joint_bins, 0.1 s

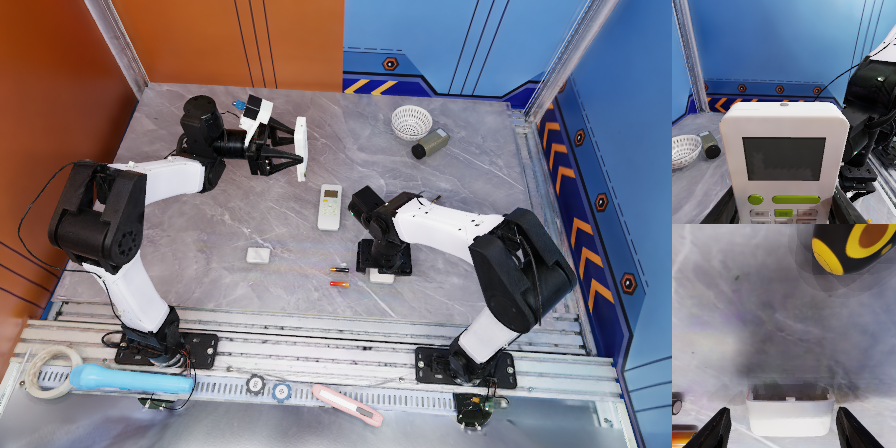R joints 41 94 53 -49 0 41, 198 -133 24, 1 0 -100, 0 -100 0, 70. L joints -13 102 57 46 78 -3, 351 58 246, -1 -100 0, -100 1 3, 54. Camera -162 -40 842, 50 2 -86, 6 -100 1

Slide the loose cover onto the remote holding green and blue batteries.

128 128 128 128 128 128 195 128 128 128 128 128 128 35
